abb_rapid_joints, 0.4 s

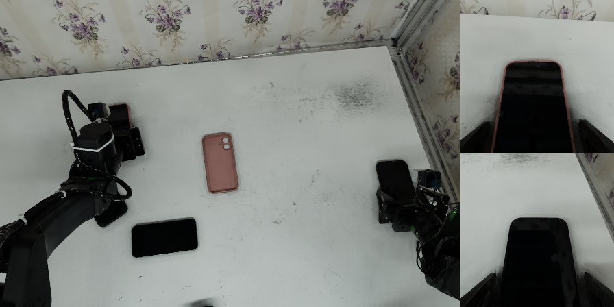R joints -34 95 21 33 -22 -20, 317 -432 14, 80 -6 -60, -6 -100 2, 92. L joints -11 130 76 16 -11 -9, 562 226 14, 80 4 -60, 6 -100 1, 92. Camera 174 -15 761, 37 -5 -93, -13 -99 0
T_ROB_R: MoveAbsJ [-33.7,95.2,20.5,33.4,-21.9,-20.3], vmax, fine, tool0;
T_ROB_R: g_MoveTo 91.8;
T_ROB_L: MoveAbsJ [-10.6,130.5,76.2,16.5,-11.0,-9.0], vmax, fine, tool0;
T_ROB_L: g_MoveTo 92.3;

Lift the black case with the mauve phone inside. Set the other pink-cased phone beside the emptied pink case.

T_ROB_R: MoveAbsJ [-33.6,95.3,20.5,33.6,-21.8,-20.1], vmax, fine, tool0;
T_ROB_R: g_MoveTo 55.3;
T_ROB_L: MoveAbsJ [-10.7,130.6,76.4,15.9,-11.3,-9.0], vmax, fine, tool0;
T_ROB_L: g_MoveTo 55.3;
